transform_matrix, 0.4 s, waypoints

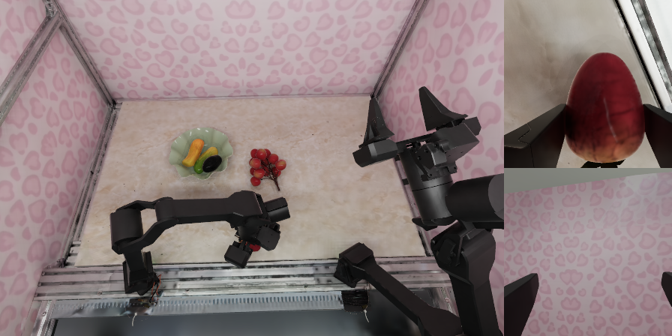R 157 -263 570, 90 23 38, 25 -97 0, 86. L 92 -11 65, 0 -1 -100, -89 47 0, 45. Camera -170 -14 901, 53 -1 -85, -3 -100 0
right matrix: -0.367 0.248 0.896 0.157 -0.092 -0.969 0.231 -0.263 0.926 0.002 0.379 0.570; gripper: 0.086
left matrix: -0.465 -0.885 -0.004 0.092 -0.885 0.465 -0.012 -0.011 0.012 -0.002 -1.000 0.065; gripper: 0.045

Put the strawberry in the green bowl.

right matrix: -0.367 0.248 0.897 0.157 -0.091 -0.969 0.231 -0.263 0.926 0.003 0.378 0.570
left matrix: -0.013 -1.000 -0.001 0.190 -1.000 0.013 -0.012 0.013 0.012 0.001 -1.000 0.084; gripper: 0.027
